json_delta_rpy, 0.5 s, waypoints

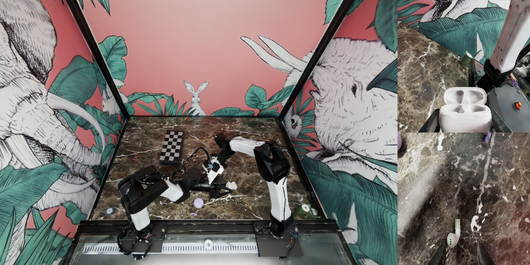R 295 -17 28, -30 53 -80, 85 52 3, 32. L 154 -82 144, -4 -99 -11, -84 -3 55, 49. Camera -121 62 880, 63 -1 -77, -1 -100 1

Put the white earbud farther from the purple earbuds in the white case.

{"right": {"position": {"x": -11.4, "y": 0.0, "z": -16.5}, "rotation": {"roll": -1.0, "pitch": 2.3, "yaw": 0.8}, "grip": 0.36}, "left": {"position": {"x": 0.0, "y": 0.0, "z": 0.2}, "grip": 0.08}}
